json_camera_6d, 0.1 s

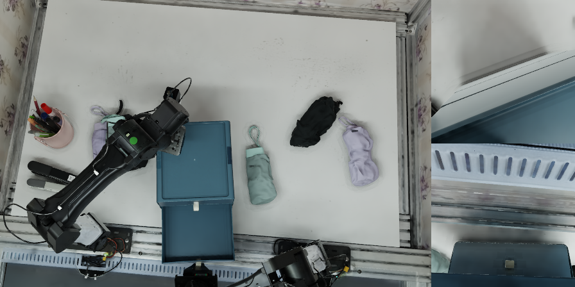R -43 319 1311, 2 -33 94, -100 2 3, 13. L -107 -23 1268, 21 -9 97, 95 25 -19, 3. Camera 1455, 0 -26 -97
{"right": {"position": [-0.043, 0.319, 1.311], "rotation": [0.030, 0.942, 0.334, -0.999, 0.021, 0.031], "gripper": 0.013}, "left": {"position": [-0.107, -0.023, 1.268], "rotation": [0.229, -0.963, -0.139, 0.950, 0.252, -0.186], "gripper": 0.003}}

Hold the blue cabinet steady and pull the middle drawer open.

{"right": {"position": [-0.046, 0.335, 1.304], "rotation": [0.029, 0.938, 0.345, -1.000, 0.030, 0.003], "gripper": 0.000}, "left": {"position": [-0.106, 0.000, 1.286], "rotation": [0.265, -0.964, -0.005, 0.943, 0.261, -0.208], "gripper": 0.002}}
